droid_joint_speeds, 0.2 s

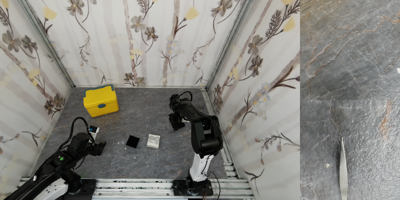R joints 10 106 76 -60 0 83, 329 -241 71, -1 0 -100, -95 -30 1, 35. L joints -27 36 20 -29 -7 -9, 212 217 102, 67 -21 -71, -30 -95 1, 82. Camera -119 -78 886, 64 0 -77, 1 -100 1

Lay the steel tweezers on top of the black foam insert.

[0.00, 0.14, -0.19, 0.33, 0.00, -0.01, 0.64, 0.00, 0.00, 0.00, 0.00, 0.00, 0.00, 0.13]
